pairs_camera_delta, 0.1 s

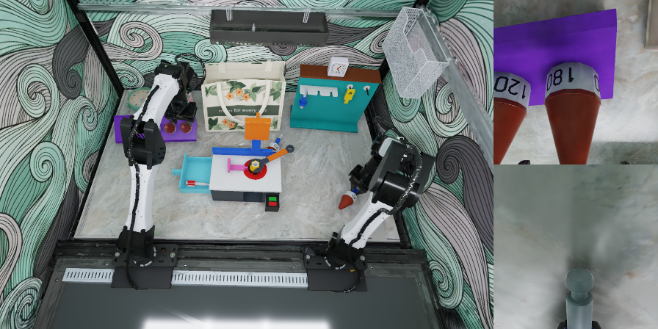R 400 98 1002, -14 62 77, 71 61 -36, 16. L -242 -162 1035, -9 46 88, 99 14 3, 56. Camera 931, 1 -51 -86

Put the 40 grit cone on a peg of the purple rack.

R: position x=-13 y=-31 z=-43 rotation rx=+4.9 ry=+1.1 rz=+4.7 grip=-16 | L: position x=+23 y=-9 z=-74 rotation rx=+5.1 ry=+9.8 rz=+6.7 grip=+1
